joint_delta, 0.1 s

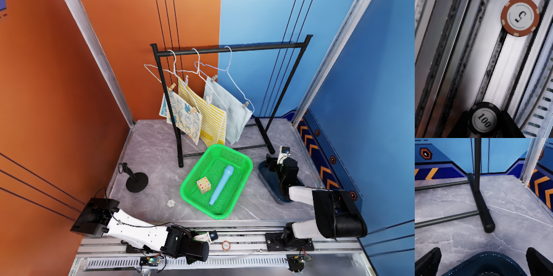R joints 1 83 21 42 9 3, 378 -323 108, 94 -14 -32, -15 -99 1, 93. L joints -101 64 24 -28 -13 -29, -13 88 6, 13 -36 -92, -94 -34 0, 37. Camera -129 54 877, 64 -1 -77, -1 -100 0

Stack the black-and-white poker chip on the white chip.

L500480522444500499495
